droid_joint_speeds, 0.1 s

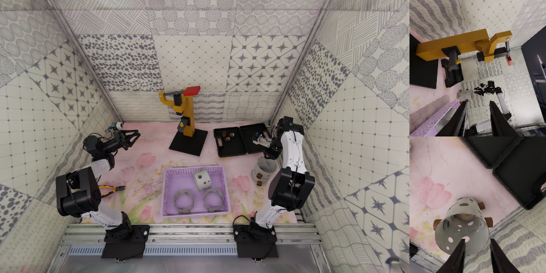R joints -18 98 96 -79 -5 -70, 331 -401 194, 17 3 -98, 77 -62 12, 34. L joints 20 94 49 57 76 -90, 399 284 280, 56 -82 7, -19 -5 98, 32. Camera -118 -60 895, 63 -1 -78, 0 -100 1

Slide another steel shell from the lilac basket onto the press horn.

[0.27, -0.13, -0.11, -0.08, 0.04, 0.20, 0.62, 0.00, 0.00, 0.00, 0.00, 0.00, 0.00, 0.65]
